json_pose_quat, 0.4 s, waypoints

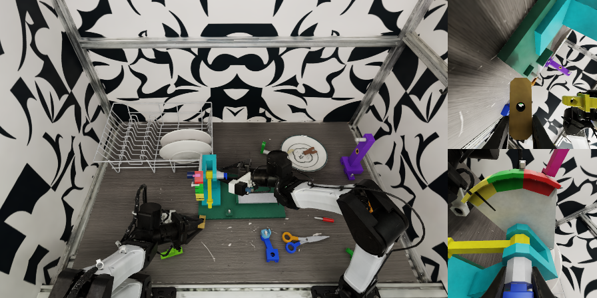R 327 64 193, 17 98 -13, 59 1 81, 26. L 210 144 66, 39 -81 -43, 60 -13 79, 22. Camera -125 73 887, 63 -2 -78, -1 -100 1
{"right": {"position": [0.327, 0.064, 0.193], "rotation": [0.145, -0.290, -0.694, -0.643], "gripper": 0.026}, "left": {"position": [0.210, 0.144, 0.066], "rotation": [0.533, 0.752, 0.388, -0.012], "gripper": 0.022}}

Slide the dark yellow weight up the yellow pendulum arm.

{"right": {"position": [0.326, 0.063, 0.193], "rotation": [0.156, -0.302, -0.694, -0.634], "gripper": 0.011}, "left": {"position": [0.223, 0.124, 0.090], "rotation": [0.566, 0.700, 0.436, 0.009], "gripper": 0.009}}
